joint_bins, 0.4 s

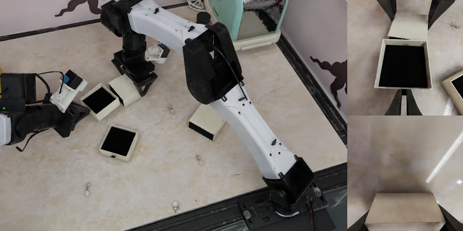R joints 29 150 140 -81 -8 94, 432 -52 26, -7 13 -99, -92 -39 2, 78. L joints -18 101 48 4 31 29, 361 97 48, 38 -65 -66, -86 -51 2, 9. Camera -107 -4 700, 50 -16 -85, -29 -96 0

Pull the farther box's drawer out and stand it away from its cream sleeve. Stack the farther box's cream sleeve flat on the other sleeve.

128 128 128 128 128 128 199 128 128 128 128 128 128 15
